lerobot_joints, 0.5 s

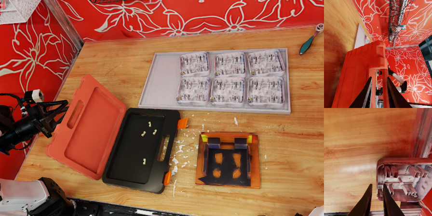R joints -34 96 56 -49 0 -27, 226 -461 32, 0 0 -100, -14 -99 0, 24. L joints 44 70 36 -44 82 -3, 250 309 195, 70 -71 -13, -1 -19 98, 32. Camera -92 -191 705, 53 32 -79, 19 -95 -26
{"right_j1.pos": -33.9, "right_j2.pos": 96.4, "right_j3.pos": 56.0, "right_j4.pos": -49.3, "right_j5.pos": 0.1, "right_j6.pos": -27.5, "right_grip.pos": 25, "left_j1.pos": 43.9, "left_j2.pos": 69.7, "left_j3.pos": 35.9, "left_j4.pos": -44.2, "left_j5.pos": 82.0, "left_j6.pos": -3.5, "left_grip.pos": 34}

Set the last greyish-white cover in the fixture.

{"right_j1.pos": -33.4, "right_j2.pos": 98.0, "right_j3.pos": 56.1, "right_j4.pos": -48.6, "right_j5.pos": 0.3, "right_j6.pos": -27.1, "right_grip.pos": 26, "left_j1.pos": 43.9, "left_j2.pos": 69.7, "left_j3.pos": 35.9, "left_j4.pos": -44.2, "left_j5.pos": 82.0, "left_j6.pos": -3.5, "left_grip.pos": 35}
